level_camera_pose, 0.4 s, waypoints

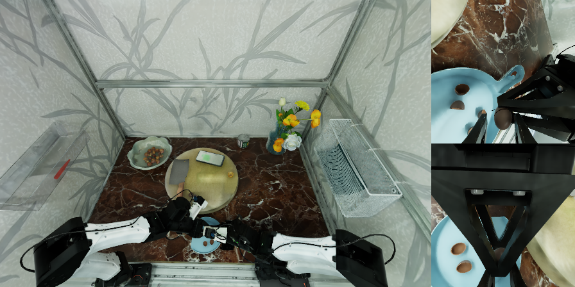R -22 806 246, -72 56 42, 22 -39 89, 18. L -48 798 246, 78 62 5, 58 -69 -44, 30. Camera 888, -2 75 67, 100 2 0
R494702312428556542522461589018 L488700312578562505558431456030

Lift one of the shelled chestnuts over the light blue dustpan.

R494702312428556542522461589005 L488699312579562505557431456029
